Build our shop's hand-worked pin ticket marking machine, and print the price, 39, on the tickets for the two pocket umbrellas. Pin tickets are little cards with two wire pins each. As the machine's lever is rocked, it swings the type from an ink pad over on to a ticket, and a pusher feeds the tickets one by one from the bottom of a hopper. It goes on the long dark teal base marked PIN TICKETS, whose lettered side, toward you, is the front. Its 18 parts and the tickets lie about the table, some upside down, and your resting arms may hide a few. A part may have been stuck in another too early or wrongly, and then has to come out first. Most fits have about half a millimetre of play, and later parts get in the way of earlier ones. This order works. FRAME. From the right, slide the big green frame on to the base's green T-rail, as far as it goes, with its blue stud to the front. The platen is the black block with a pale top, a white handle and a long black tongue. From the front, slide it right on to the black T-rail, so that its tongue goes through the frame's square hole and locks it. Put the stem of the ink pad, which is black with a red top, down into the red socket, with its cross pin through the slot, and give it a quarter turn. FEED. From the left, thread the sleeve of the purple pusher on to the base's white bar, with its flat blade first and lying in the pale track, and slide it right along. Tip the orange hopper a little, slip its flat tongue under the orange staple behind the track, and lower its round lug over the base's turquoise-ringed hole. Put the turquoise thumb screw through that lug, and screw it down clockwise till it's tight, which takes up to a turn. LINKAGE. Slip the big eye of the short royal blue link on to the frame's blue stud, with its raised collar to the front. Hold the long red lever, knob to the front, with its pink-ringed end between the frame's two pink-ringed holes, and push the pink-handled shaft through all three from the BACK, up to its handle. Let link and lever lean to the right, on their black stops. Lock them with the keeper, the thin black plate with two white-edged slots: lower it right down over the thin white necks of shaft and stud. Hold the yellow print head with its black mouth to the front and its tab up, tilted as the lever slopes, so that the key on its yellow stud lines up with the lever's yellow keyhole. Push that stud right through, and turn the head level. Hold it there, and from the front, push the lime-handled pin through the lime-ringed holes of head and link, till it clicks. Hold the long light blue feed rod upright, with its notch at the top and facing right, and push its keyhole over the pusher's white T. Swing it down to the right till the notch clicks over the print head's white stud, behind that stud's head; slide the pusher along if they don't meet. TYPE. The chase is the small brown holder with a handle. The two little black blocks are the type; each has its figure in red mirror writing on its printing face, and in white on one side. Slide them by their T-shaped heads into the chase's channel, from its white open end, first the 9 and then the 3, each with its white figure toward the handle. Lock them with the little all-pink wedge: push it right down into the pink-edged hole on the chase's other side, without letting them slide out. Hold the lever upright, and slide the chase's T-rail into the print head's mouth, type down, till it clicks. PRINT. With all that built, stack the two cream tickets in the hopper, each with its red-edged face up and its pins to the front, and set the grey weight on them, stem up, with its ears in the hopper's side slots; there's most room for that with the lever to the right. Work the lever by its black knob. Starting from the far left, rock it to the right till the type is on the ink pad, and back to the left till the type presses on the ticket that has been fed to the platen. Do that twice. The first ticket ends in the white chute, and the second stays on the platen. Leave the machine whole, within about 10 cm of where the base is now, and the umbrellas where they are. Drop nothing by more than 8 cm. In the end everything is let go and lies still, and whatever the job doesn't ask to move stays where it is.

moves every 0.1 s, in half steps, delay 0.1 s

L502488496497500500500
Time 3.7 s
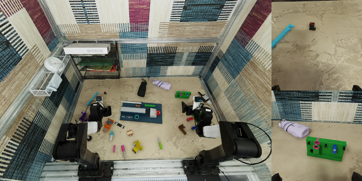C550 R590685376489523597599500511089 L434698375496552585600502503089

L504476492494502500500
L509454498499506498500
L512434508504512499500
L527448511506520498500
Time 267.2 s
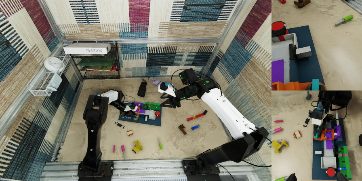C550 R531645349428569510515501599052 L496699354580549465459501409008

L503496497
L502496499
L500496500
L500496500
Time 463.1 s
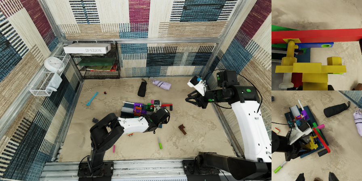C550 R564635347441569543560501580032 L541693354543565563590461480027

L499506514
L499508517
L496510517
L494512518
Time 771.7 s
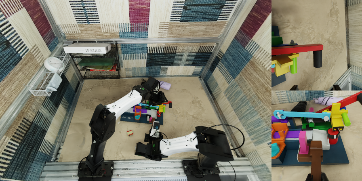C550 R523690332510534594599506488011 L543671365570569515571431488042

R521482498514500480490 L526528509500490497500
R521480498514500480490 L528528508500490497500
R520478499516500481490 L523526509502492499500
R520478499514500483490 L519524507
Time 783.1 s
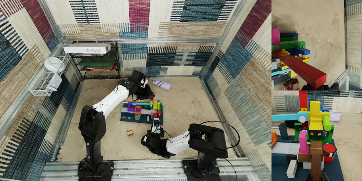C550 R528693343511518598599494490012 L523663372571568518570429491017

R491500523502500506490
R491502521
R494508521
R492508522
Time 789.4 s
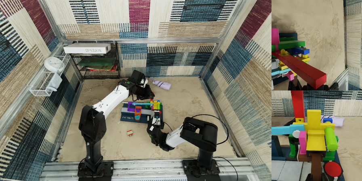C550 R529693356510517598600496491012 L523663372572567518569429491017

R506494510
R506492510
R508492509
R508492509
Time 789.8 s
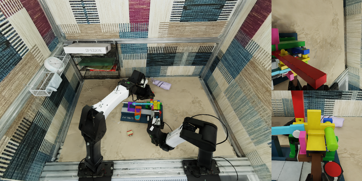C550 R529693356510517598599496491012 L523663372572567518569429491017

R508492509
R508492509
R508492509
R508492509
R508494509
R508492509
R508492509
R508492509
R504496505503500503500
R501498502501500502500
R499502496501498502500
R496504493500496500500
R496502493
R496502493
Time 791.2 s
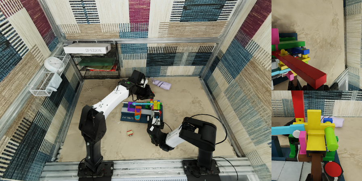C550 R529693356510517598599496491012 L523663372572567518569429491018

R498504494
R498502494
R498502494
R498502494
R499502496
R499502496
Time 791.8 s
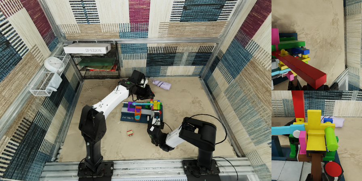C550 R529693356509516598600496491012 L523663372572567518569429491018

R500502497
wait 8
R500502497
R502502496501500502500
R500502497
hold
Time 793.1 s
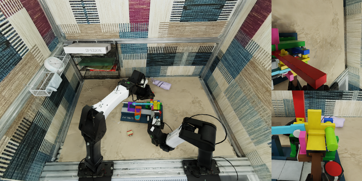C550 R529693355508516598600497492012 L523663371572567517569429490018

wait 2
R504500502
R506498508501504502500
R509496511501506504500
R510494515502508506500
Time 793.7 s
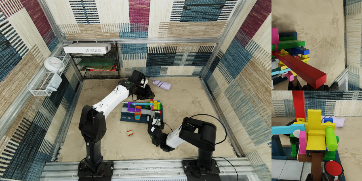C550 R529693355508516598600497492012 L523663371572567517569429490018

R509494514501508504500
R506492513503508503500
R506494513503508503500
R506492513503508503500
R502496509501506502500
R500498506501504502500
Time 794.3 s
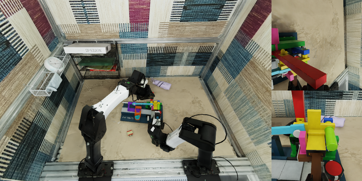C550 R529693355508516598600497492012 L523663371572567517569429490018

R497498503501502502500
R494500500500500500500
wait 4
R498500501500502500518
R498500501500502500518
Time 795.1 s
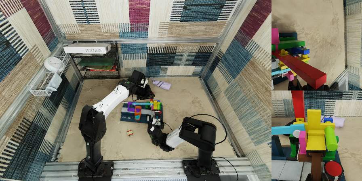C550 R529693356509516598600497491017 L523663371572567517569429490018

R498500501501500502512
hold
hold
R496496501
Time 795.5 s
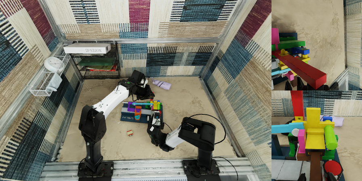C550 R529693356510517598599496491029 L523663371572567517569429490018

R497496500
R498496501
hold
hold
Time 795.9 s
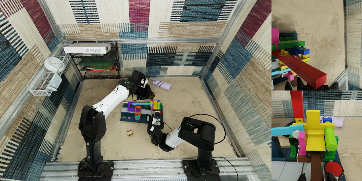C550 R529693356510516598600498491029 L523663371572567517569429490018

hold
hold
hold
R500504500499500498491
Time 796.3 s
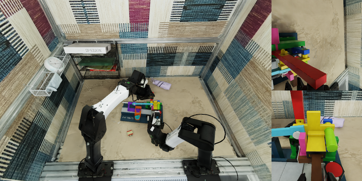C550 R529693356509516598600498491029 L523663371572567517569429490018

R500502500499500498491
R502502499499500498483
R500502500499500498486
R500502500499500498489
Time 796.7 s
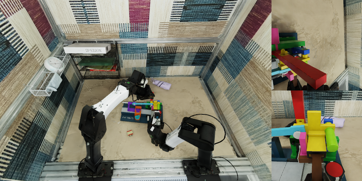C550 R529693356509516598600498491011 L523663371572567517569429490018

R502502499499500498491
R500502500499500498495
R500502500499500498495
R500502500499500498495
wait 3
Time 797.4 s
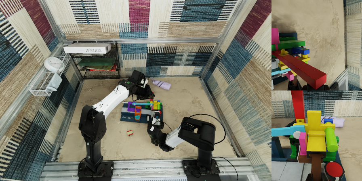C550 R529693356509516598600498491011 L523663371572567517569429490017

R504500505500502500490
R506496508503502503490
R505496506
R508494509503504503490
R510492512502504506490
R510490515504506507490
R513486518504508507490
R511486517504508507490
R511486517504506507490
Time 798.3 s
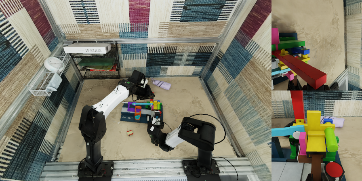C550 R529693356510516598600498491011 L523663371572567518569429491018

R511486517504506507490
R511486517504506507490
R511486517504506507490
R511486517504506507490
R511486517504506507490
R511486517504506507490
R511486517504506507490
R511486517504506507490
R511486517504506507490
R511486517504506507490
R511486517504506507490
R511486517504506507504
R511486517504506507500
R511486517504506507500
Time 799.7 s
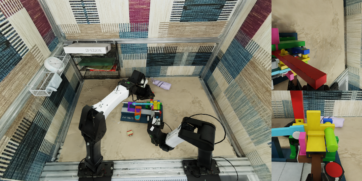C550 R529693356510516598600498490011 L523663371572567518569429491018

R511486517504506507500
R511486517504506507500
R511486517504506507518
R511486517504506507518
R509486514505506509513
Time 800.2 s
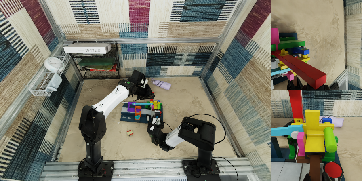C550 R531693358512517598599497488028 L523663371572567518569429491018

R494482502505502509500
R494484500506502508500
R497486500505502506500
R500488500505502506500
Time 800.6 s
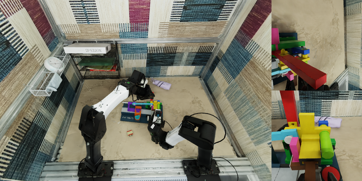C550 R531692359512516598599500488029 L523663371572567518569429491018

R502492499
R502496499
hold
hold
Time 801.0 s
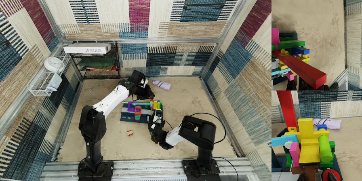C550 R531691359513514598599503487029 L523663371572567518569429491018

hold
hold
R500504497
R499504498
R500504497
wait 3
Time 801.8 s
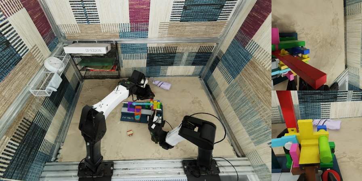C550 R531691359513514598599502487029 L523663371572567518569429491018

R502506477499502498500
R504508458499504498500
R502506441
R503502442
R507500455
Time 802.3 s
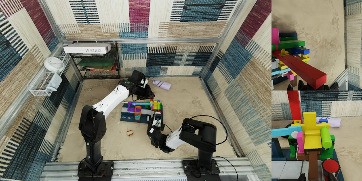C550 R529691351511514598599501488029 L523663371572567517569429491018

R509500464500506500500
R511502470
R508500472
R506500476
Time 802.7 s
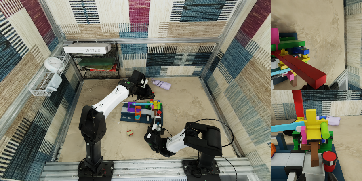C550 R528691345512514598599501488029 L523663371572567517569429491018

R506500482500504500500
R502496487
R498490488503502503500
R494486487504502505500
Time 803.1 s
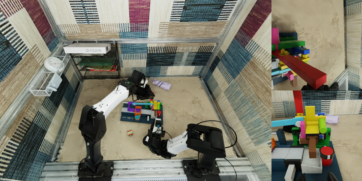C550 R529692342512515598599499488029 L523663371572567517569429491018

R492486491502502506500
R496488495502502506500
R498490501502504506500
R500492503503504503500
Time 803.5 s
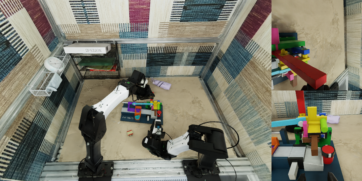C550 R528691341511515598599501489029 L523663371572567517569429491018

R498492501
R498492501
R498492501
R500494500
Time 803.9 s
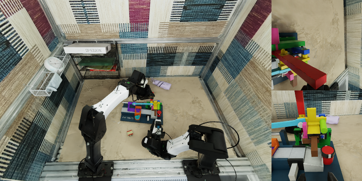C550 R528690341512514598599501488029 L523663371572567517569429491018

hold
hold
hold
hold
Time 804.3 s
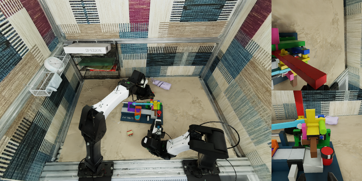C550 R528690341512514598599502487029 L523663371572567517569429491018

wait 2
R495498497495492504500
R489496493491484508500
R484484484486474514500
R485480476482466515500
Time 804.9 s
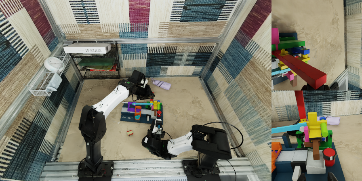C550 R527686340508515599599508491029 L523663371572567517569429491018

R489478468479460518500
R487480463477456519500
R491488458479454518500 L517498501500496503500
R490494454479454518500 L534498503500494503500
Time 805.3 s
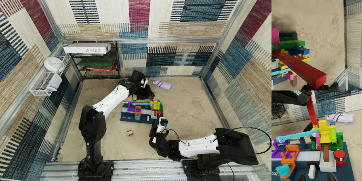C550 R526677336487521597597524508029 L523663371572568518570429491018

R491502455480456514500 L559502505501494502500
R491504458482460513500 L582506501
R491514468485468504500 L571508503500494497500
R493520470488474502500 L569514504499494496500
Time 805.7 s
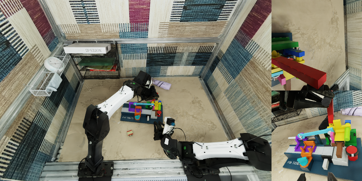C550 R526671330468523592590537522029 L534665369570569517571430488018

R494522471490476501500 L569518504499492496500
R496524477492480499500 L553512510498492494500
R496520483494484500500 L553522507496492495500
R496520485493486498500 L551524504496492495500
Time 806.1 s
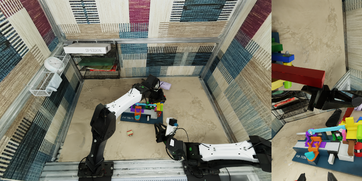C550 R526670327461524589587541527029 L544669368571569517571430487017

R494524487495488497500 L541516508498492494500
R495522488495490497500 L535516507496492495500
R495524491496490495500 L528512508496492495500
R496526493496492495500 L521502509496492495500
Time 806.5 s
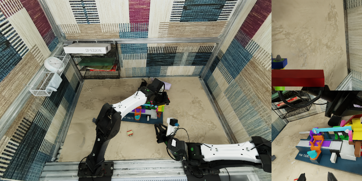C550 R526670327459525588586542529029 L550675367570569517571431487017

R496524493498492494500 L518500509496492495500
R496522495498492494500 L516498510495492494500
R495518497497494497500 L511494509495492494500
R496510498 L512496508495492494500
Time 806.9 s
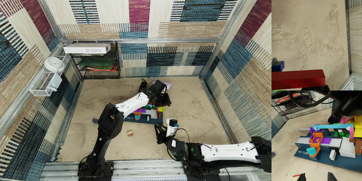C550 R526673326457527586586541531029 L552678367570569517571431487017

R497504500 L512494508495492494500
L511498507495492494500
L512500505495494494500
L511500504493494495500
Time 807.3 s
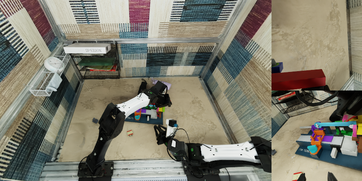C550 R526673325456527585586541531029 L553679367570569517571431487017

L511502504495494497500
L508498504496494495500
L507494502496494495500
L504496505495494497500
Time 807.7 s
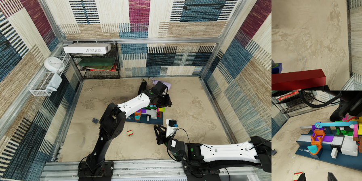C550 R526673325456527585585541532029 L554680367570569518571431488017

L505496503495496497500
L504496505495496497500
L505496503495496497500
L504494502496496495500
L504494499
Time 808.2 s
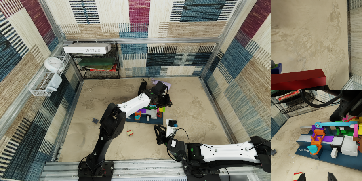C550 R526673325456527585586541532029 L554680367570569518571431489017

L504494499
L503494497
L502494499
L502494499
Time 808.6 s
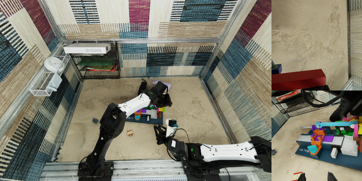C550 R526673325456527585586541532029 L554680368570569519571430490017

L503494497
L503496497499500498528
L502496499499500498528
L504490502503502497517
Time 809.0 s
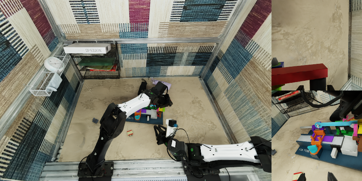C550 R526673325456527585586541532029 L553682367568571517573432496044

L509480508510504494500
L512474508512506492500
L511476509512506492500
L511476509512506492500
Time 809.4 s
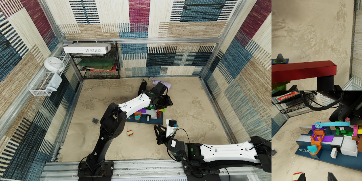C550 R526673326456527586586541531029 L553683367568571517573432496044

L509478508509504492500
L508480504506504495500
L504484502
L503488500
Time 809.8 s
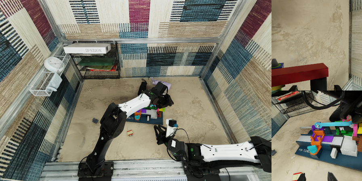C550 R526673326456527586586541531029 L554682367570570518572431492044

L503488500
L503488500
L501490502
L501490502
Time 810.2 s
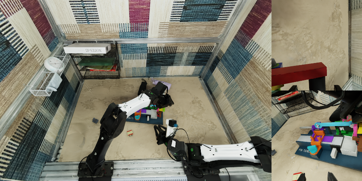C550 R526673326456527586586541531029 L554681367570569517571430491044

L500492500
L500496500
hold
hold
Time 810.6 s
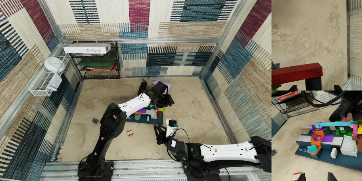C550 R526673326456527586586541531029 L555680368571569518571430491044

hold
L485488497
L471478496
L452468493498498504500
L438460492497496505500
L430472483495492512500
L430494473491488521500
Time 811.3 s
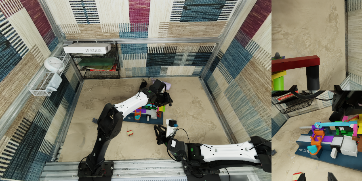C550 R526673326456527586586541531029 L549673367570569519571430492044

L421518457487484532500
L411534450485480539500
L427534460487482532500
L424530460489480533500
